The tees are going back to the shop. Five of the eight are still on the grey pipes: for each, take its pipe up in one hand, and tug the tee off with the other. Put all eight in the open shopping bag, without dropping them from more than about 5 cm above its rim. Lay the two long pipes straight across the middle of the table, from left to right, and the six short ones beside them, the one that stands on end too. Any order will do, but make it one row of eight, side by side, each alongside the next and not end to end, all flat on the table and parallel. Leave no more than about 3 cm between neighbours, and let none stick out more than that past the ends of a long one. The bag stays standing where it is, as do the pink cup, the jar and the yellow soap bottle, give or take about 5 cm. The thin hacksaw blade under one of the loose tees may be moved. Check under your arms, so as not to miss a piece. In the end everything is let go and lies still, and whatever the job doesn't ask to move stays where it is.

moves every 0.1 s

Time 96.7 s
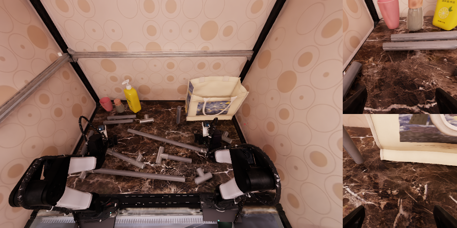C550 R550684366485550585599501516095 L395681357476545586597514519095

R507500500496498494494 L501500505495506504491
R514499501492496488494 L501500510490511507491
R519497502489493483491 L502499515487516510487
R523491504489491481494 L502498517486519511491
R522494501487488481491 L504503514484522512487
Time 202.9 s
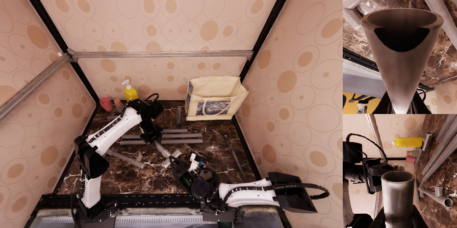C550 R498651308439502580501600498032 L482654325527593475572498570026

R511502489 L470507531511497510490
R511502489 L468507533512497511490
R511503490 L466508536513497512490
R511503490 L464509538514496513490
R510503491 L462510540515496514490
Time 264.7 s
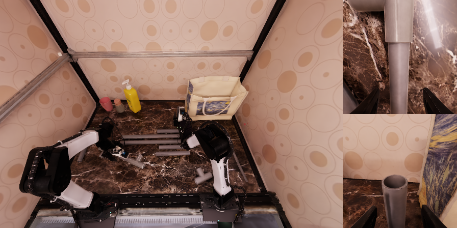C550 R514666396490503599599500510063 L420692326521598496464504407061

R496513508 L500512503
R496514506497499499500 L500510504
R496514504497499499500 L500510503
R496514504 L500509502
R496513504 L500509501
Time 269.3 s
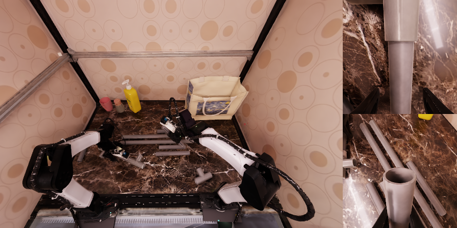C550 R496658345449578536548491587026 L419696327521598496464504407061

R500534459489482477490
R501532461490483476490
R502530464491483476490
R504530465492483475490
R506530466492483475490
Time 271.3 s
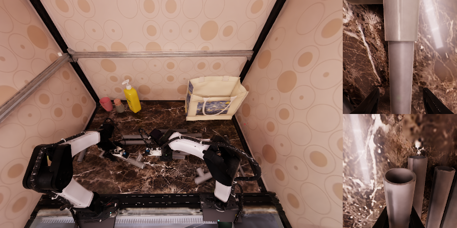C550 R491688324493599508501492600026 L419696327521598496464504407061

R512504489497498494490
R512504489497498494490
R512504489497498494490
R511504490497498495490
R510503491497498496490
R507501494498499497490
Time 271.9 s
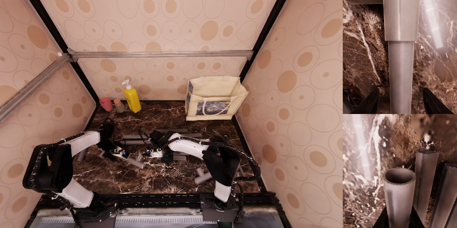C550 R493689322497600506499494600026 L419696327521598496464504407061

R503499497
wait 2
R498498501
R498498502
R498498502
R498498502
R498498502
R498498502
R498498502
R498498502
R499504501500500498490
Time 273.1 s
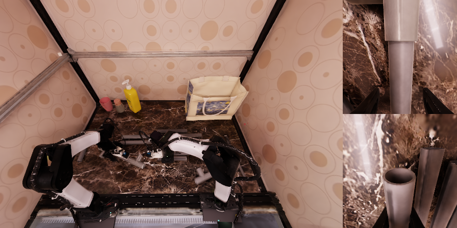C550 R494689321498600505498495600026 L419696327521598496464504407061

R501510499498500495490
R503515498497500494490
R505519496496500493490
R506517495496501494490
R505515495496501495490
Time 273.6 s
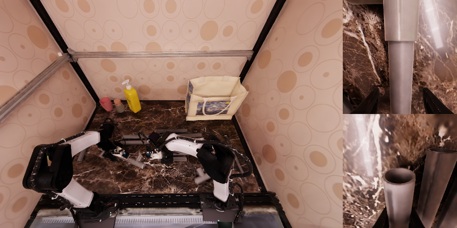C550 R494693321503600503497497600026 L419696327521598496464504407061

R504512496497501496490
R504510496497500496490
R504508497498501497490
R503507497498501497490
R503506497498501498514
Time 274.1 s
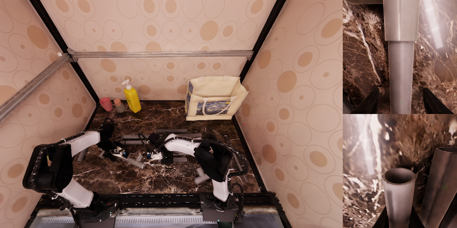C550 R494695321505600501497499600026 L419696327521598496464504407061

R503505497498500498512
R503505497498500498511
R503505497
R503505497
R503504498
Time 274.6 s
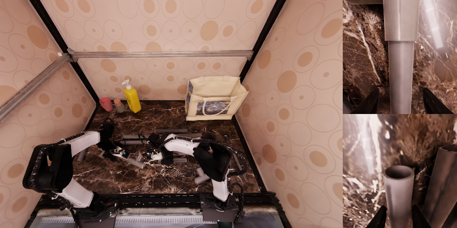C550 R495696320506600500497500600037 L419696327521598496464504407061

R502503498 L500500500500500499460
R501501499 L500500500500500499460
L500500500500500499460
L500500500500500499474
L500500500500500500474
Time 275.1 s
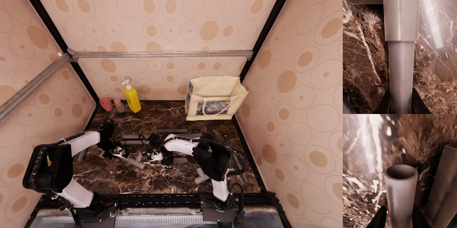C550 R495696320507600500497500600037 L419696327521598496464504407026

L500500500500500500474
R499495501502501501500
R497491502503501503500
R496483503504501505500
R494475505506500507500
R492464506508500511500 L500496500
R491456507510500513500 L500491500
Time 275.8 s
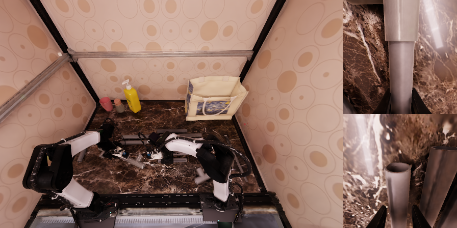C550 R494693321504600502498498600037 L419696327521598496464504407026

R493456506507502513500 L500483500
R495461505504504513500 L500477500
R495468510499508515510 L500468500
R494471515494511519510 L500461499
R492470520491514523512 L501459497502499499490
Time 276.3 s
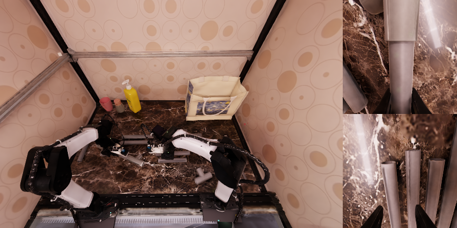C550 R493681325489599505506496600048 L419688328521598496464504407026

R489469520490514525507 L502461495501498499490
R485467512491512528512 L509463489501494499490
R482464506493510530509 L517463486502490498490
R481462495496507532510 L524463484504487498490
R481461488498505533506 L529462484505486497490
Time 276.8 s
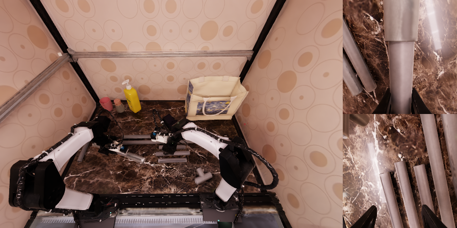C550 R491673329463593498521511597064 L423675326522598501470508405026

R482463479500501533500 L529464485505485497490
R481462477502499534500 L528466486504484497490
R481461478502497535500 L528466487504483498490
R481459480502496536500 L528466489505482498490
R482463487502497531500 L518475493505486499490
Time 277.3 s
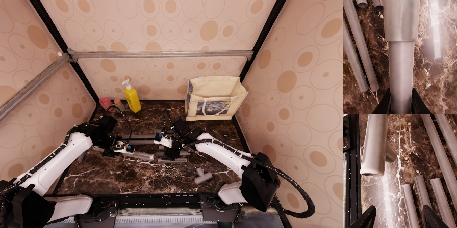C550 R489664320437578496517519597066 L434664320523597507482512402026

R484468492502498526500 L507484498504489500490
R486472496503498521500 L500491502503492500490
R489475497503499519500 L499493504504494500490
R492476497503499517500 L500493505504496500490
R493476496503499517500 L500493505505497500490
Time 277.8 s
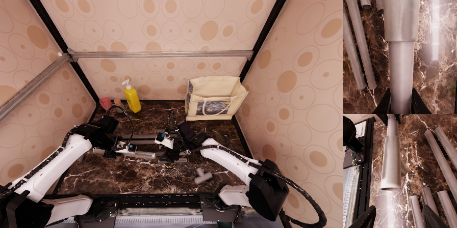C550 R485659316423563495513523596066 L436662318523597509490511401026

R494478498503499514500 L500493505505499500490
R495482499503499511500 L501494505504499500490
R496485501503499509500 L501496504
R497487501503499508500 L501499503
R498488500503499507500
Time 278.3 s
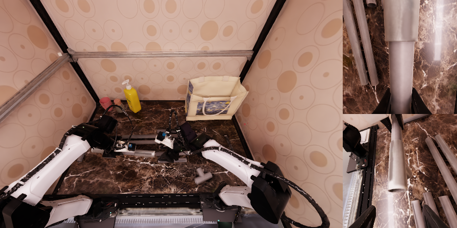C550 R484657316419559495512524596066 L436660319522597512493514401026

R498489500503499507500
R498490500503499506500
R498492500503499504500
R499495501
hold
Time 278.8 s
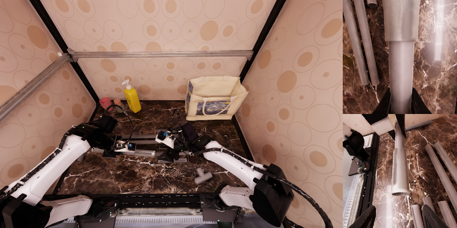C550 R484654316416554496509522597066 L436660319522597513493514401026

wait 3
R492503501
R483506503500501500500
R474511503
R468517504
R472518506
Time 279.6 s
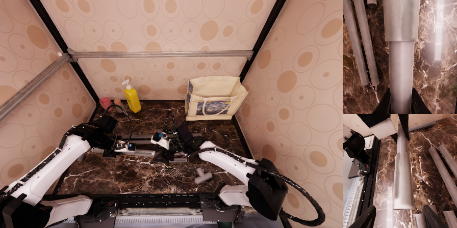C550 R477656315416553494507523597066 L436660319522597512492514401026

R476516507501502499500
R482512508
R485510506
R488507505
R490506505
